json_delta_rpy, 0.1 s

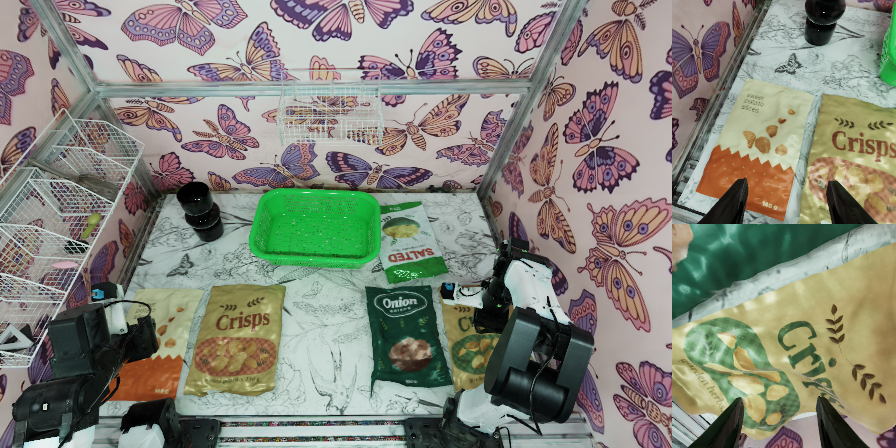R 231 -407 95, -1 0 -100, 93 -38 -1, 55. L 162 345 230, 69 19 -70, 26 -97 0, 55. Camera -112 -54 895, 63 0 -78, -1 -100 0

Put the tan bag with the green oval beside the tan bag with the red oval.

{"right": {"position": {"x": 0.2, "y": -1.2, "z": -6.1}, "rotation": {"roll": -0.2, "pitch": -0.2, "yaw": -0.3}}}
